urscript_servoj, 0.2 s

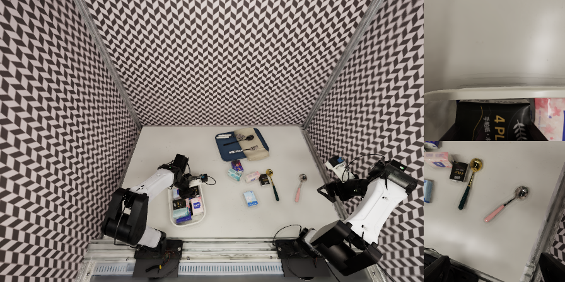R joints -51 67 75 -89 -29 -71, 183 -395 233, 44 20 -88, 38 -92 -2, 89. L joints -17 86 48 -41 20 58, 247 168 52, 7 -38 -92, -98 -22 2, 51. Camera -113 69 885, 63 0 -77, 0 -100 -1
servoj([-0.8823, 1.1768, 1.3015, -1.5481, -0.5006, -1.2317]) # right
rq_move(0) # right
servoj([-0.2921, 1.4930, 0.8393, -0.7196, 0.3458, 1.0207]) # left
rq_move(107) # left

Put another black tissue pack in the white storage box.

servoj([-0.2932, 1.5159, 0.8378, -0.6972, 0.3382, 1.0209]) # left
rq_move(138) # left
